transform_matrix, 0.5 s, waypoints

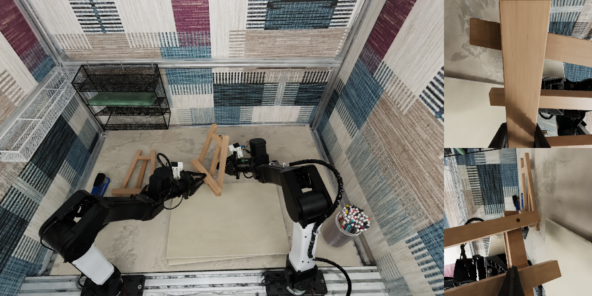R 395 -49 137, 14 97 -22, -11 -21 -97, 0. L 346 9 129, 54 -79 -30, 17 -24 95, 23. Camera -114 -63 879, 63 -1 -78, -2 -100 -1
right matrix: 0.984 -0.115 0.137 0.395 -0.159 -0.205 0.966 -0.049 -0.083 -0.972 -0.220 0.137; gripper: 0.000
left matrix: 0.825 0.175 0.538 0.346 0.565 -0.243 -0.788 0.009 -0.007 0.954 -0.299 0.129; gripper: 0.023

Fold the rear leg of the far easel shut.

right matrix: 0.983 -0.055 0.175 0.375 -0.182 -0.188 0.965 -0.023 -0.020 -0.981 -0.195 0.162
left matrix: 0.821 0.188 0.539 0.347 0.571 -0.250 -0.782 0.009 -0.013 0.950 -0.312 0.125; gripper: 0.000
